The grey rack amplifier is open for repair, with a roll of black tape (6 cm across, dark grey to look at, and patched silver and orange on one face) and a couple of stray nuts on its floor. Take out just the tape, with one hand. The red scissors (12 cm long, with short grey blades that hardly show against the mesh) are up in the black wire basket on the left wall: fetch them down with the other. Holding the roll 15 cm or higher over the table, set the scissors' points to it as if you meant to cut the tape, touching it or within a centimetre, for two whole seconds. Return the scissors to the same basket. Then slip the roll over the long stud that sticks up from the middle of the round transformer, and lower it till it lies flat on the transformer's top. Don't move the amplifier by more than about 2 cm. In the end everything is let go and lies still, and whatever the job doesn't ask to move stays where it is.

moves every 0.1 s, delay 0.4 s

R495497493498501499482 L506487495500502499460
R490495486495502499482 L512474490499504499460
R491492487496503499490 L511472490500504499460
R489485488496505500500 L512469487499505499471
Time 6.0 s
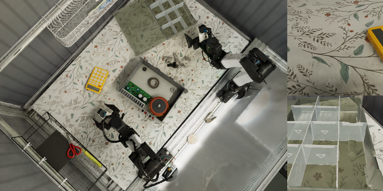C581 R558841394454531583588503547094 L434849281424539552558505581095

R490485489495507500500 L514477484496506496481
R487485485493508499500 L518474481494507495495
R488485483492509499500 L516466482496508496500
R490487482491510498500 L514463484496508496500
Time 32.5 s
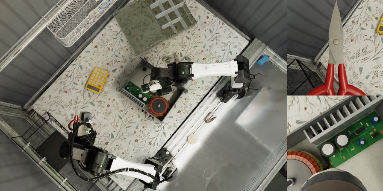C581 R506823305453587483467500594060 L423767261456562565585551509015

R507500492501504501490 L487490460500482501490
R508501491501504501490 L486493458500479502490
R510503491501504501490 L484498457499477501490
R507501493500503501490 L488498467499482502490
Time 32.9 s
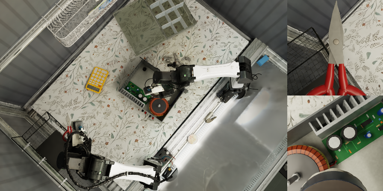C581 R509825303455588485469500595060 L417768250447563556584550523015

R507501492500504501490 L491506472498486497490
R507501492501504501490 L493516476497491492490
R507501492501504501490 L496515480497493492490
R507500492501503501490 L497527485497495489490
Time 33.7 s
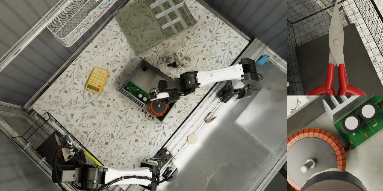C581 R517831298459591489472499596060 L410774232440571537579544544015

R505501494500503501490 L507530499497499489490
R504500495500503501490 L507523500497499491490
R502498496500503502490 L506515500498499494490
R502498495500502502490 L505510501499499495490
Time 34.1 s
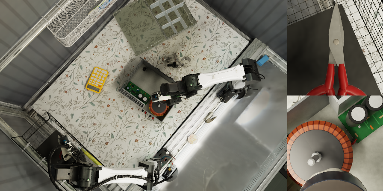C581 R520833296461591491474498597060 L410785231449579534583535544015

R503499495500502501490 L505511501499499495490
R503499495 L505511501499499495490
R503499495501502501490 L506512501499500495490
R504500496 L505511501499499495490
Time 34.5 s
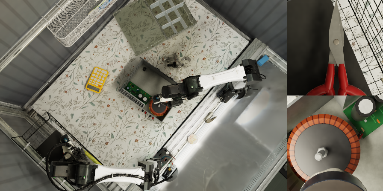C581 R522834295462592491476499597060 L412792232455584532585529543015

R504499496501503501490 L505510501499499495490
R502498497 L504507501499499496490
R500497498 L504506500499499497490
R499497499 L504506499499499497490
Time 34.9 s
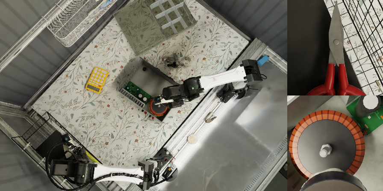C581 R523835294463592492476499597060 L413795232458585531586526543015

R499497499 L503505499
R499496499 L502502498
R499496498 L502501499
R499496498 L502501499
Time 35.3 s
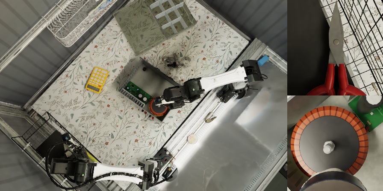C581 R524836293463593493478498597060 L413796233460586531587525543015

R499497499 L502501499
L502501499
hold
hold
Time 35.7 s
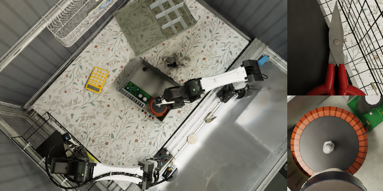C581 R524836293462592493478498598060 L413797233460587530587525543015

hold
hold
hold
hold
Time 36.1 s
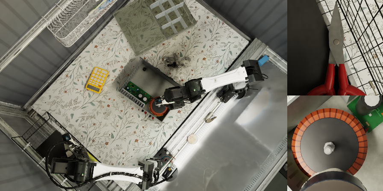C581 R524835293462592494479498598060 L414797233461587530587524543015

L499499500500500500514
L500499500500500500513
L500499500500500500511
hold
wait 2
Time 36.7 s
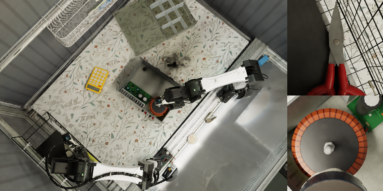C581 R524835293462592494479498598060 L414797233462587530587523543021

R488498494499499501490 L500493501500500502500
R477496489499498502490 L500488502501500504500
R468500484499498502490 L501480503501500507500
R465508482 L503475504502500508500
R477525487501498496490 L506465505503501511500
R487533493501499494490 L509458504503500514500
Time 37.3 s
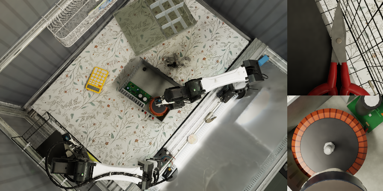C581 R523834292461592494479498598060 L414797233461587530587524543027

R494531496501499494490 L511460504503500513500
R495526497501500495490 L513462503503501512500
R497525498501500495490 L510467502503501511500
R498525498501500495490 L509473501503500509500
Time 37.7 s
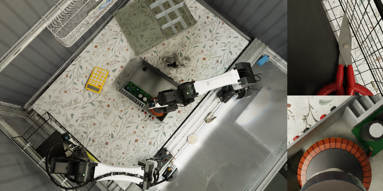C581 R515836288460591493477498597060 L413792233457585531586528544027

R499524498501499495490 L509476501502500508500
R500523499501499495490 L508477502503501508500
R501523499501499495490 L508477502502501508500
R502524499501500495490 L508478502502501507500
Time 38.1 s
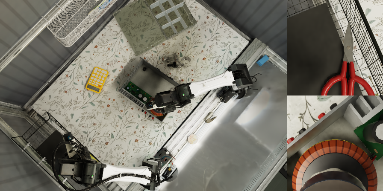C581 R514841288462592493477498597060 L416783234449580532583535544027

R503525499501500494490 L507478502503501507500
R503525500502500494490 L508479502503501507500
R503523499501499494490 L508483502502501506500
R503520499501499495490 L507484502502501505500
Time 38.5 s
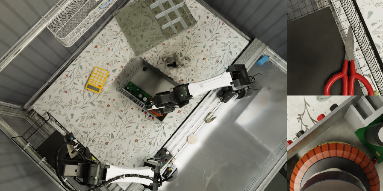C581 R513843288463593493477498597060 L417780234447578532581537544027

R503518499501499495490 L506486502502501505500
R503518500501500495490 L505487502502501505500
R504518500501499495490 L505489502502501504500
R504518500501500495490 L505489502502501504500
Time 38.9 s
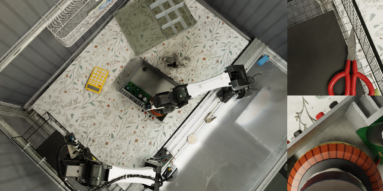C581 R513845288464593494477498597060 L417778233444576533580539545027

R504515500501500496490 L504490502502501504500
R503509500 L502493503502501503500
R501503499 L499497502
L497501502
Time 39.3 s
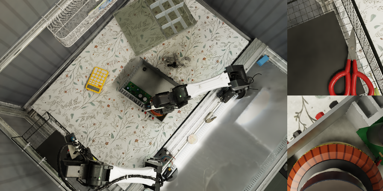C581 R513846288465593494477498597060 L418776233444576533580540545027

L496503501
L497504501
L498504500
L499504500
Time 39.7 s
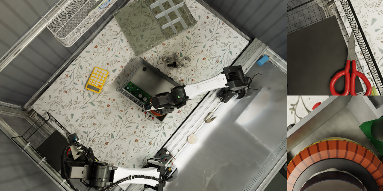C581 R514849288468594495477498597060 L420774234441573535579542545027

L499502500
L499502500
hold
hold
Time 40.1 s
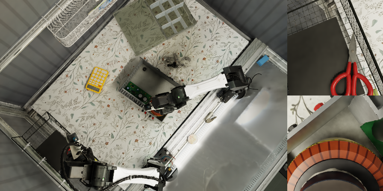C581 R514849288468594495477498597060 L419774234441573535579542545027

R500500500500500500515
R500500500500500500515
R500500500500500500514
hold
hold
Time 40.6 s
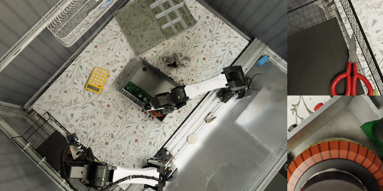C581 R514849288468594495477498597060 L419774234441573535579542545027

hold
R502484501499500503500
R504467502498500508500
R516449505497500510500
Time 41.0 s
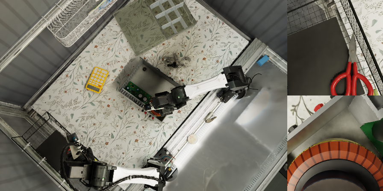C581 R514849288467594494477498597074 L419774234441573535579542545027

R528432508497500512500
R538425511497500512500
R544430513497500510500
R535458510499500504500
R523483507
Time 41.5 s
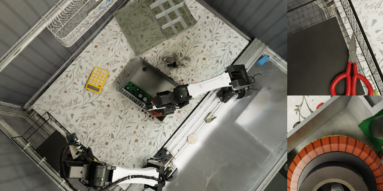C581 R516843288463593493477498597074 L419774234442573535579542545027

R512500504501500497500
R508504503501500497500
R506502502
R505502502
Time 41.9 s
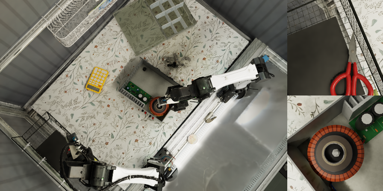C581 R525822291452587490477498597074 L419774234442573535579542545027

R504500502
R503499501
R501498501
R501497501
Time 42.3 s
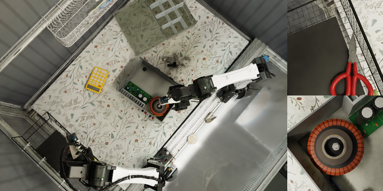C581 R527823291454588491477498597074 L419774234442573535579542545027

R500497501
R500497500
R500497500
R500496500
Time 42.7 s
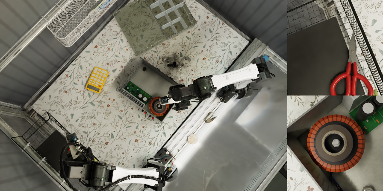C581 R528823291455589491477498597074 L419774234442573535579542545027

R500497500
hold
hold
hold
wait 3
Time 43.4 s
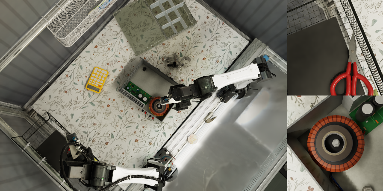C581 R528823291454588491477498597074 L419774234442573535579542545027

hold
hold
hold
hold
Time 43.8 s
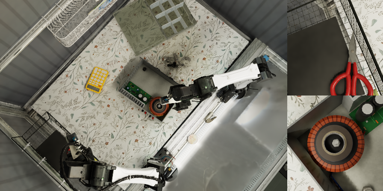C581 R528823291454588491477498597074 L419774234442573535579542545027

hold
hold
hold
hold
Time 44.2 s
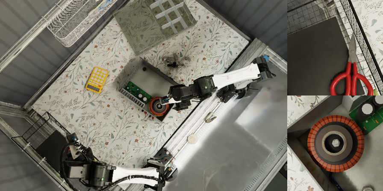C581 R528823291454588491477498597074 L419774234442573535579542545027

done
